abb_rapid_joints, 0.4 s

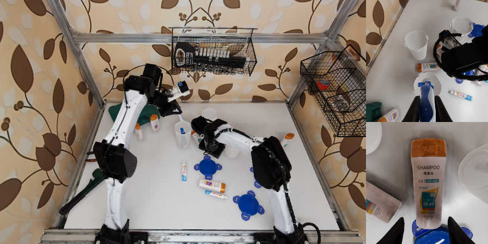R joints 37 127 100 -58 14 70, 382 -69 36, 22 -13 -97, -55 -83 -1, 59. L joints -16 124 139 -79 34 48, 442 89 269, 21 -64 -74, -95 -31 0, 19. Camera -119 61 887, 63 1 -78, 0 -100 -1
T_ROB_R: MoveAbsJ [36.6,126.7,100.5,-58.4,14.3,70.0], vmax, fine, tool0;
T_ROB_R: g_MoveTo 58.6;
T_ROB_L: MoveAbsJ [-15.7,123.7,139.4,-78.9,34.4,48.4], vmax, fine, tool0;
T_ROB_L: g_MoveTo 19.1;

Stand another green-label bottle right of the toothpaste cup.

T_ROB_R: MoveAbsJ [36.6,128.1,96.7,-53.6,14.7,70.0], vmax, fine, tool0;
T_ROB_R: g_MoveTo 52.8;
T_ROB_L: g_MoveTo 12.0;
